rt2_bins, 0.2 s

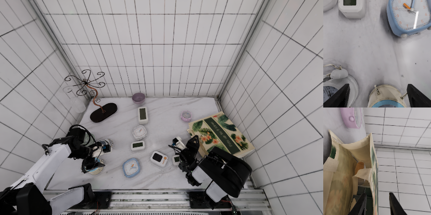R 284 -263 120, 87 -49 -5, 7 3 100, 33. L 188 268 82, 11 -42 -90, -98 -19 -3, 82. Camera -54 -59 800, 65 0 -76, 0 -100 0

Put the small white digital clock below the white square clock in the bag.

0 128 128 128 128 128 128 161 141 108 125 114 124 127 43
